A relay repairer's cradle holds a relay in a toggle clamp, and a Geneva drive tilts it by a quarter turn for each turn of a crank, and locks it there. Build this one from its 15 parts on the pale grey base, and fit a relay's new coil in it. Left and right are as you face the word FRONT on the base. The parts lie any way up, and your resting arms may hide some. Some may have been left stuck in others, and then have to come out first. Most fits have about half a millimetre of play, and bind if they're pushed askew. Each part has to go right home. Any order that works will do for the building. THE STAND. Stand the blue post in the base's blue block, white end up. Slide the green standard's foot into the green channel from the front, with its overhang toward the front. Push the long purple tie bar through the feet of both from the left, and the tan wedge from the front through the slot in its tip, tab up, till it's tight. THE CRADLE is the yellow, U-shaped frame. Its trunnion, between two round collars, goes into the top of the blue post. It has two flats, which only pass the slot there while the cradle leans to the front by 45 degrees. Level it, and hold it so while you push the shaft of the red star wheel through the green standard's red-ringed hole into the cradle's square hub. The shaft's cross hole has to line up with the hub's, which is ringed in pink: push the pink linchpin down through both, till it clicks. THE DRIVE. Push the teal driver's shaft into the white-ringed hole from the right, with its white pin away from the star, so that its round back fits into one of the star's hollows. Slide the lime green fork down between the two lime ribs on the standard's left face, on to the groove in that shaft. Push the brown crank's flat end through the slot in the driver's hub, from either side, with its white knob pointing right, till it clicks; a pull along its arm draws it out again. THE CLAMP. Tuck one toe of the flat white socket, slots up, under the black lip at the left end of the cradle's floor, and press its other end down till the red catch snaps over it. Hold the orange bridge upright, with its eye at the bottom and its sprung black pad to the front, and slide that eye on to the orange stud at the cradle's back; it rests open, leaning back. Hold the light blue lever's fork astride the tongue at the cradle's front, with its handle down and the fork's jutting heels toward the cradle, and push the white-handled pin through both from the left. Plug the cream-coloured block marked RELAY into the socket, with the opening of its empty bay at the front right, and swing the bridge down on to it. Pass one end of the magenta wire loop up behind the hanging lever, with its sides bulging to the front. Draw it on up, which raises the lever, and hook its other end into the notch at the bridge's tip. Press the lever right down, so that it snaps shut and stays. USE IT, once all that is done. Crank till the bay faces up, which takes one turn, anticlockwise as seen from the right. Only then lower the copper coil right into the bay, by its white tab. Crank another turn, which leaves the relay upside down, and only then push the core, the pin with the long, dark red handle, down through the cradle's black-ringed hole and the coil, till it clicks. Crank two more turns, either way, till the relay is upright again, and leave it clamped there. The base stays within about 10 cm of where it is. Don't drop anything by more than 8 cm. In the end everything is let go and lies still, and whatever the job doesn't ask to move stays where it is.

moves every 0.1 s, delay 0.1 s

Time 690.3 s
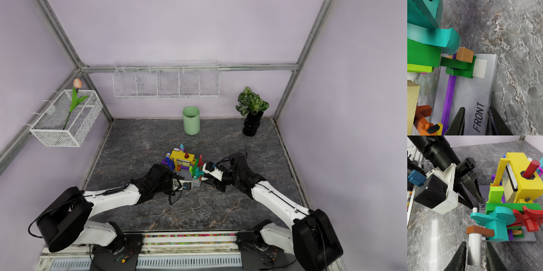C551 R501687337415550520523501597025 L477704344557569545495558418026

L517486506525523502500
L518486506525524502500
L519487505525524502500
L521486505525524502500
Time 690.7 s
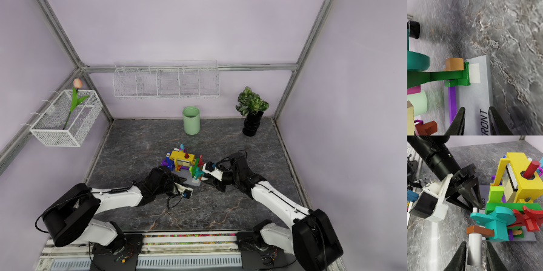C551 R501687337415550520523501597025 L479708343561566545474570433026

L523486505525524502500
L526487506524524501500
L527488506522523500500
L524486506518519499500
